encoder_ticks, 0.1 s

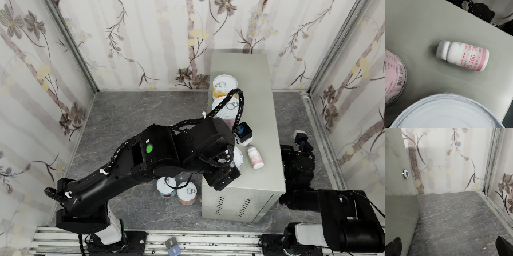R joints -1 79 9 67 7 2, 355 -327 163, 99 -12 -8, -12 -99 -3, 94. L joints -72 96 127 -81 -5 -9, 141 -56 385, 30 -57 -77, -88 -48 1, 74. Camera -118 14 926, 56 3 -83, 3 -100 -2
2038,2951,2156,2809,2125,2066,94,1230,3138,3490,1126,1986,1941,74

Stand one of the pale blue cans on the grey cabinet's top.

2038,2951,2156,2809,2125,2066,94,1228,3134,3482,1107,1976,1939,59
